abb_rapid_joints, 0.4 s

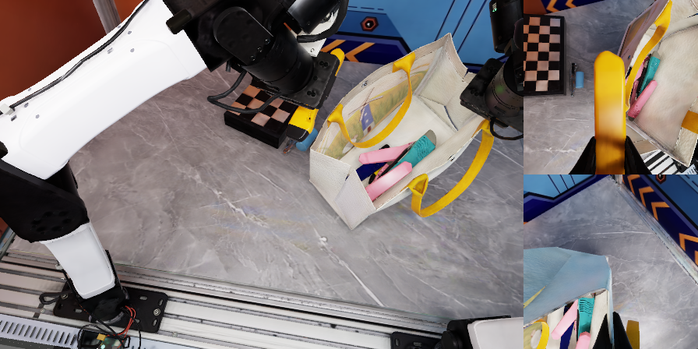R joints 13 82 92 -71 24 42, 332 -299 281, 53 -31 -79, -55 -83 -5, 4. L joints -51 99 119 -70 -7 -25, 281 -12 324, 50 -39 -77, -45 -88 16, 26. Camera -120 3 687, 55 9 -83, 16 -99 0
T_ROB_R: MoveAbsJ [13.4,82.0,91.5,-70.9,24.4,41.8], vmax, fine, tool0;
T_ROB_R: g_MoveTo 3.8;
T_ROB_L: MoveAbsJ [-51.2,99.4,118.5,-70.4,-7.4,-25.4], vmax, fine, tool0;
T_ROB_L: g_MoveTo 25.6;

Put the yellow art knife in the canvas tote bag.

T_ROB_R: g_MoveTo 0.0;
T_ROB_L: MoveAbsJ [-55.1,110.1,134.6,-68.4,-6.6,-22.1], vmax, fine, tool0;
T_ROB_L: g_MoveTo 0.0;
